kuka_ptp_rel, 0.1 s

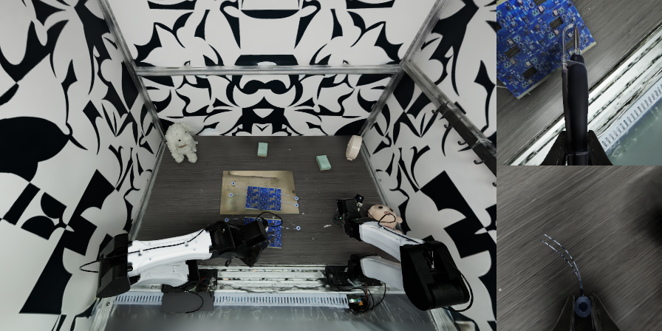R joints 6 66 15 -12 22 37, 229 -344 14, 48 -34 -81, -58 -81 0, 17. L joints -72 64 44 -47 1 -34, 66 69 115, 7 -36 -93, -65 -73 23, 17. Camera -131 93 900, 60 -2 -80, -3 -100 0

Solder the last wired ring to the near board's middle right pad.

R: PTP_REL {A1 -0.36, A2 -0.05, A3 -0.08, A4 0.64, A5 -0.05, A6 -0.38}
R: GRIP(11.0)
L: GRIP(0.0)
